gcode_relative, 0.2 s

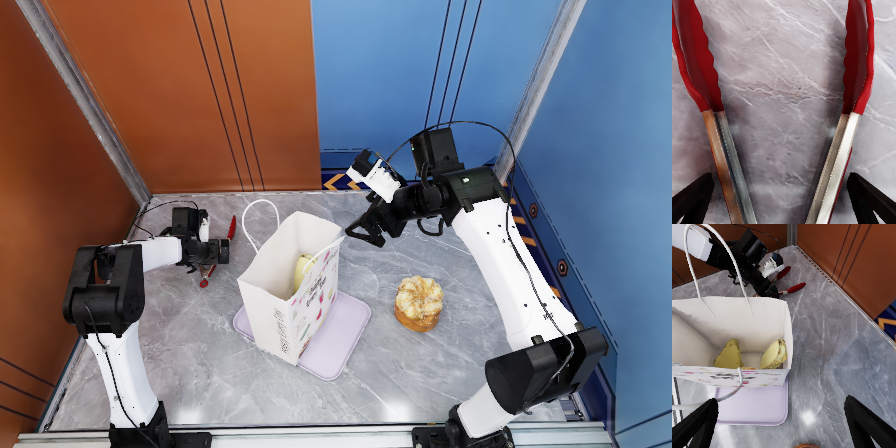R 334 -111 347, 36 69 -62, 88 -47 -1, 94. L 494 307 20, 55 1 -83, 3 -100 0, 94. Camera -141 -59 863, 66 0 -75, -2 -100 -1

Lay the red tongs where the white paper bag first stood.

T2 G91 G1 X-4.3 Y0.0 Z10.4 A0.0 B0.0 C0.0 S94.6
